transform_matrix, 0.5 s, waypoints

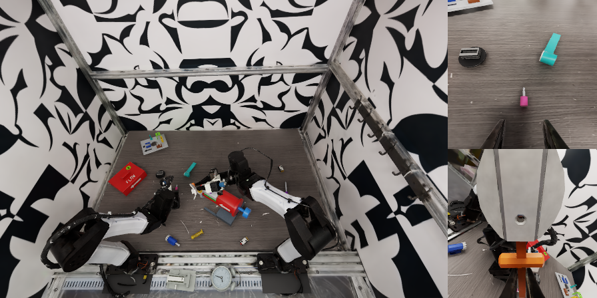R 219 28 252, -22 97 -11, 75 24 62, 7. L 299 177 45, 82 -2 -57, -1 -100 2, 38. Camera -133 -87 921, 62 1 -78, 0 -100 -2
right matrix: -0.625 0.749 -0.220 0.219 -0.051 0.243 0.969 0.028 0.779 0.616 -0.113 0.252; gripper: 0.007
left matrix: 0.566 -0.006 0.825 0.299 0.017 -1.000 -0.019 0.177 0.824 0.025 -0.566 0.045; gripper: 0.038

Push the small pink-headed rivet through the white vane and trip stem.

right matrix: -0.653 0.732 -0.193 0.225 -0.043 0.218 0.975 0.030 0.756 0.645 -0.111 0.252; gripper: 0.000
left matrix: 0.551 0.001 0.834 0.302 0.010 -1.000 -0.005 0.179 0.834 0.011 -0.551 0.051
